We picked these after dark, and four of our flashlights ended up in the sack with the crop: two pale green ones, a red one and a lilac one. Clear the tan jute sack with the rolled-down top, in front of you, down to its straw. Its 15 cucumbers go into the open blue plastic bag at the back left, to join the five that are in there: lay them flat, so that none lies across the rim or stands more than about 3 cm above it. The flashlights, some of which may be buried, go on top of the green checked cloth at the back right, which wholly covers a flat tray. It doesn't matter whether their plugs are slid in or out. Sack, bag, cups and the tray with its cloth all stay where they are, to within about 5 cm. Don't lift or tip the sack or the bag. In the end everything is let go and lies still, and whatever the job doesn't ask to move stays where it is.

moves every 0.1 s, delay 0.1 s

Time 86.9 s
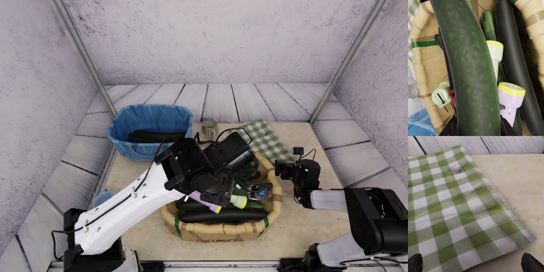C549 R595684372503544590600501496089 L515626312531590531474540412034

L500503500
L500503500
L500503500
L500503500
L494503508
L489503516501500501500
L478502530503500500500
L470499540505501499500
L461495549507502498500
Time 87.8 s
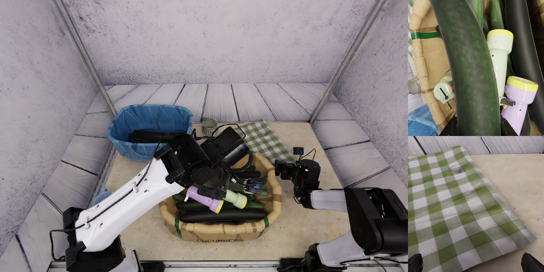C549 R595684372503544590600501496089 L511628318528590533475540412034

L458491555508504497500
L459491557509505496500
L462493558510507496500
L465496557510509496500
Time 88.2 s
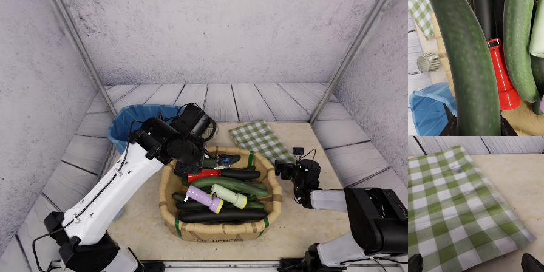C549 R595684372503544590600501496089 L494628338525588541480546414034

L468496557510510496500
L470499560510510495500
L472505564510510496500
L474511568509510496500
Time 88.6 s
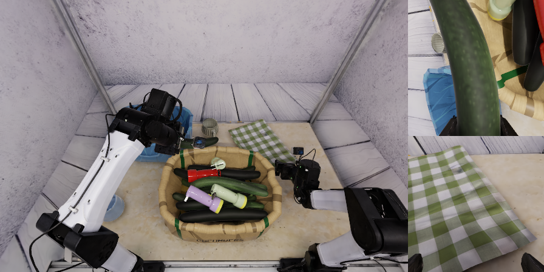C549 R595684372503544590600501496089 L476628356525584549480553418034

L475512569509510495500
L475510569510510494500
L475506569512510493500
L475504569515509493500
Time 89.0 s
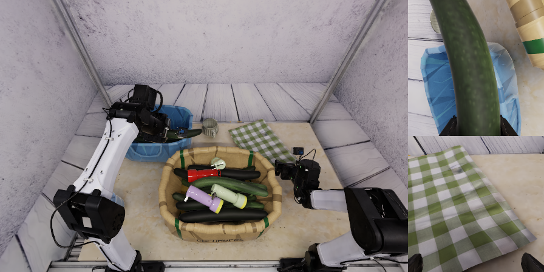C549 R595684372503544590600501496089 L462637376523584550479554419034

L475504568515509493500
L475506568515509493500
L475507569515509493500
L476509569515509493500
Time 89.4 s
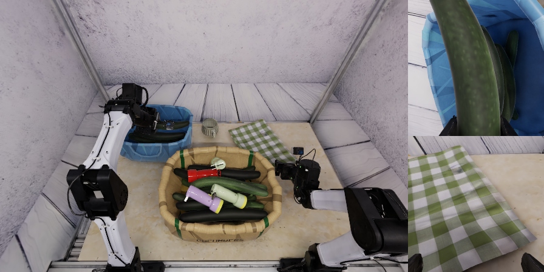C549 R595684372503544590600501496089 L447646396524580555479560423034

L477511567515509493500
L486518562513509493500
L493524556510509493500
L505531545508509493500
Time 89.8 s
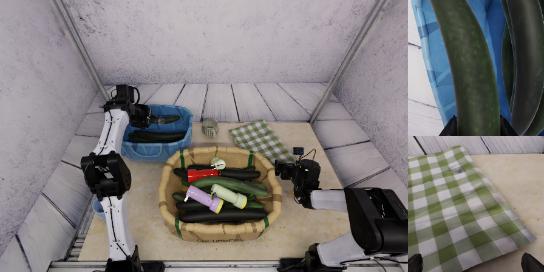C549 R595684372503544590600501496089 L435657416523576561479565427033

L513536537507509492500
L517534523503508492500
L518528519503508492500
L517519515503508492500
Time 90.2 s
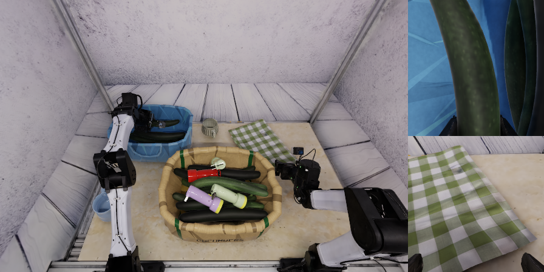C549 R595684372503544590600501496089 L432675425524577559479564426033

L517509512504507493500
L517499511505507493500
L516502507503507493500
L516504506502507493500
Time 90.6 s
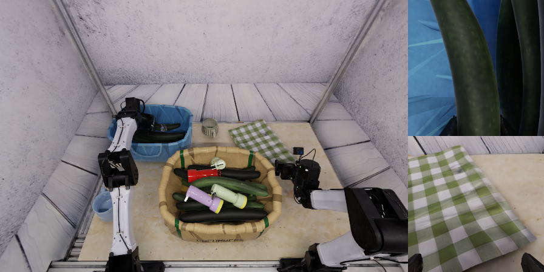C549 R595684372503544590600501496089 L433682427525577558479563425033

L516507504501507493500
L516506502501506493500
L516505500500506493500
L516505500500506493500
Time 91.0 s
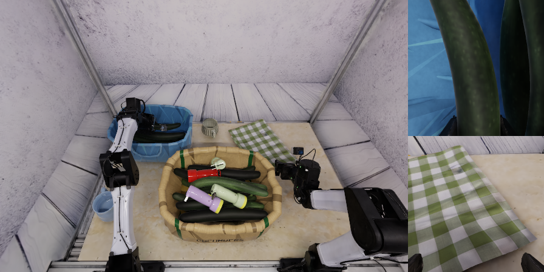C549 R595684372503544590600501496089 L433682428525577559478564426033

L516505499500506493500
L516505499500506493500
L516505499500506493500
L515504499499506493500
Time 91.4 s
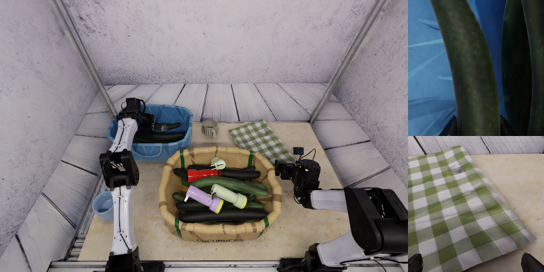C549 R595684372503544590600501496089 L433682428526576559478564427033

L514504498499505494500
L512504498499504495500
L508503496498503496500
L506503497498502497500
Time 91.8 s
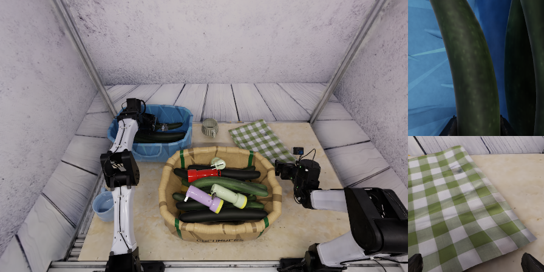C549 R595684372503544590600501496089 L435683429531575559478566428033

L503503497
L502503497
L501503497
L500503498
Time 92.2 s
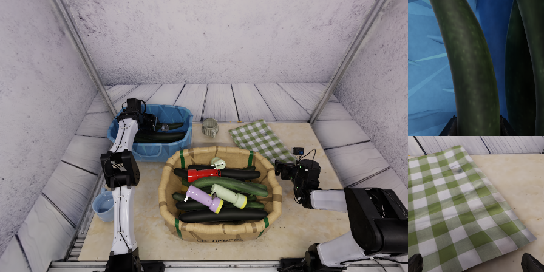C549 R595684372503544590600501496089 L436683429533574559479566428033

L500503498
L500503498
L500503498
L500502498
L500502498
L500502498
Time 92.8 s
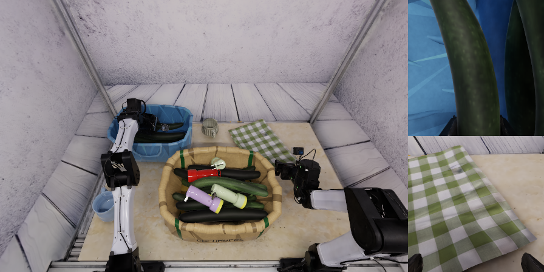C549 R595684372503544590600501496089 L436683429533574558479566428033

L500502498
L500502499
L500502499
L500502499
hold
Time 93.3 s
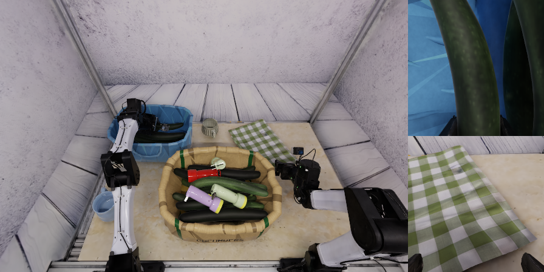C549 R595684372503544590600501496089 L437683428533574558479566428033

hold
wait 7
L500502500500500501514
L500501500500500501510
L499503499500500501506
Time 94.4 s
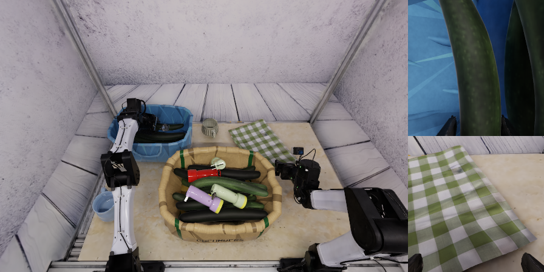C549 R595684372503544590600501496089 L437682429534573559479567429041

L496507496497499501500
L492508496497498502500
L492507496497498502500
L493507496497498502500
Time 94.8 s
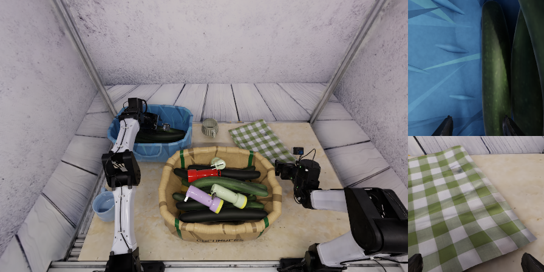C549 R595684372503544590600501496089 L439681430535572559478568430044

L494501493497498502500
L494495490497498502500
L494485484497498502500
L494474481
L494460475
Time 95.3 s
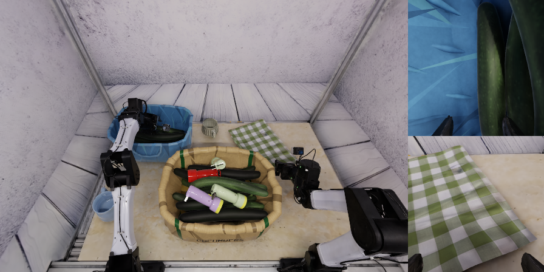C549 R595684372503544590600501496089 L439682427535575557478565428043

L494445473
L494430468503496501500
L494421465503493501500
L495420459501491500500
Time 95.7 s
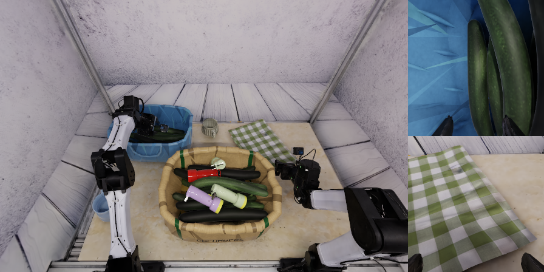C549 R595684372503544590600501496089 L439671416534577553478562424043

L496426454497489500500
L496434451495489499500
L497441451493488499500
L498446457495489499500
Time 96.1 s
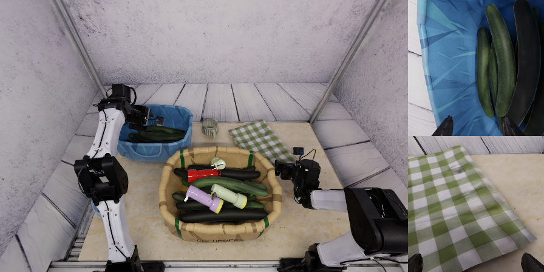C549 R595684372503544590600501496089 L438650403530579554484560421043

L498448462496490499500
L498457469498492500500
L498464476498493500500
L498476483499495500500
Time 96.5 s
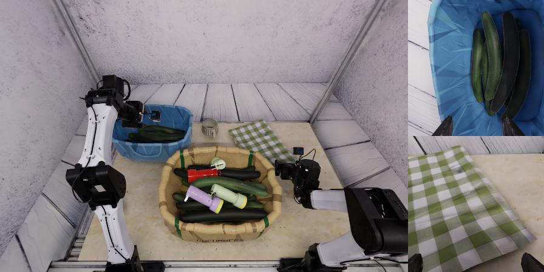C549 R595684372503544590600501496089 L437638393526582552490556417043

L499482490501496500500
L499492495
L499492497
L500489498502498500500
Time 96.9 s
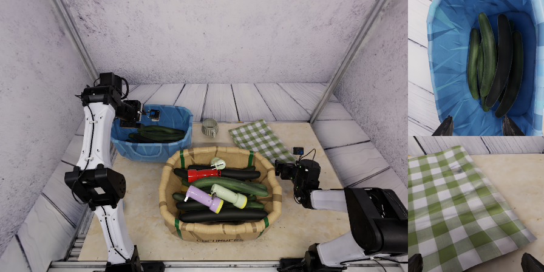C549 R595684372503544590600501496089 L437636390525583550492553416043

L500487499503498500500
L500486499504499500500
L500488500504499500500
L500490500503500500500
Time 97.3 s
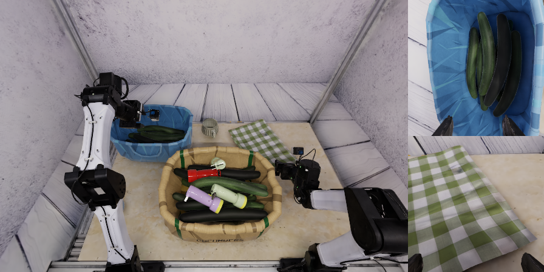C549 R595684372503544590600501496089 L437634389524583551493554416043

L500495502
L500500503
L500503503
L500504502
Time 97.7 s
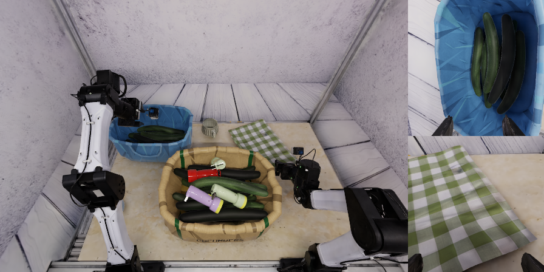C549 R595684372503544590600501496089 L437631389524581553493556417043

L500504502
L501507502
L500507502
L500507502
L501507501
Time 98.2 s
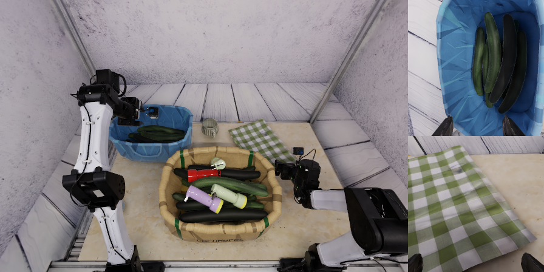C549 R595684372503544590600501496089 L437631389524581554493557418043

L500506501
L501503500
L500503500
L501502500
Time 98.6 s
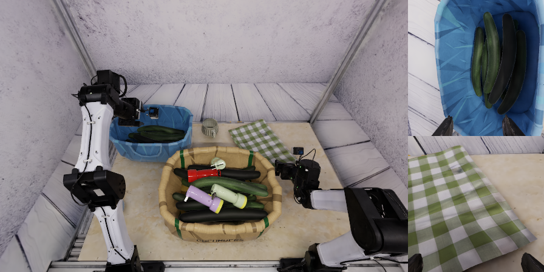C549 R595684372503544590600501496089 L437632390524581553493556417043

hold
hold
hold
hold
R497491498499498499460
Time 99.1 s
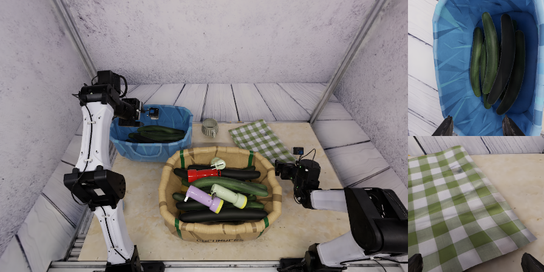C549 R595684372503544590600501496089 L437632390524582553493555417043

R495482496498496499460
R490464493496492498477
R486449493495488496500
R481439488491485495500
